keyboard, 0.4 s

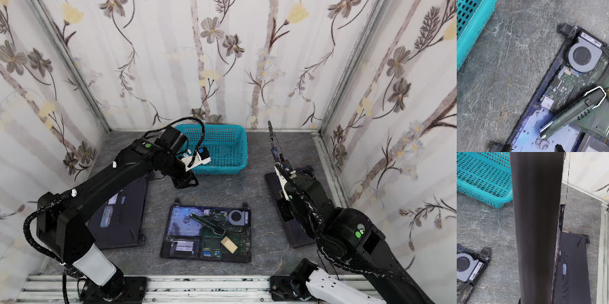R 171 564 330, -9 59 80, 91 -28 30, 10. L -118 681 434, 45 88 15, 45 -8 -89, 32. Camera 885, 1 77 64, 100 -1 0

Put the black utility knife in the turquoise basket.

R> d2 r1 s2 j1 x10 L> d14 f34 s24 e16 l4 z10
